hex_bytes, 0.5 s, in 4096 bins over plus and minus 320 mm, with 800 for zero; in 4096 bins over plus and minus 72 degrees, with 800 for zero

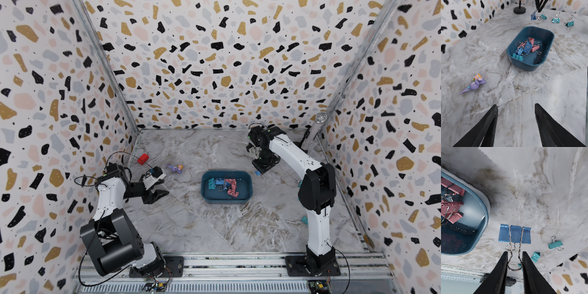R 216 767 493, 12 99 2, 82 -11 57, 20. L -225 737 387, 70 59 40, 50 0 -87, 59. Camera 891, 1 77 64, 100 -2 0

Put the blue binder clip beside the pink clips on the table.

741A3697E7F37DF909FFF800800800800800800578
